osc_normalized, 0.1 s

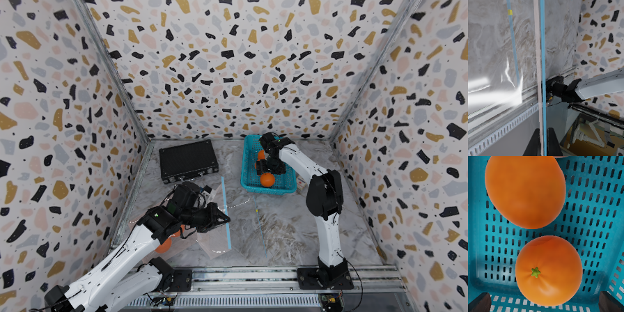R 435 -131 94, 16 0 -99, 5 -100 1, 87. L 149 71 226, 11 -83 -55, 7 -55 84, 3. Camera -105 64 882, 64 -3 -77, -1 -100 2

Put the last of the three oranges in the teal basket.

[0.000, 0.000, 0.000, 0.000, 0.000, 0.000, -0.85, 0.000, 0.000, 0.000, 0.000, 0.000, 0.000, 1.00]
